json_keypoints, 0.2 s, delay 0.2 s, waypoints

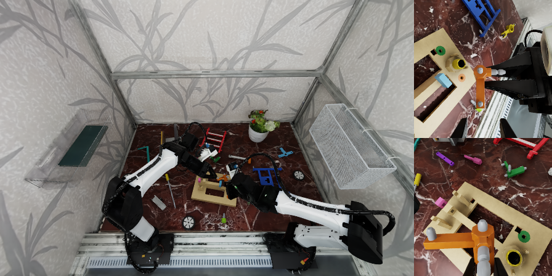R 223 -41 139, 60 44 -67, 43 -88 -20, 15. L 238 30 191, -18 -75 -64, -58 -44 68, 30. Camera -119 46 888, 64 1 -77, 0 -100 -1
{"right": {"points": [151.2, -93.6, 219.1, 215.4, -25.1, 142.3, 230.6, -56.2, 135.4]}, "left": {"points": [258.9, 120.3, 267.2, 223.3, 19.3, 207.5, 252.2, 41.5, 173.6]}}

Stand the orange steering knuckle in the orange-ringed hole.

{"right": {"points": [151.4, -93.9, 218.7, 218.9, -31.5, 140.9, 227.5, -49.1, 136.9]}, "left": {"points": [257.6, 102.9, 250.7, 225.5, 1.0, 190.8, 253.7, 23.7, 157.2]}}
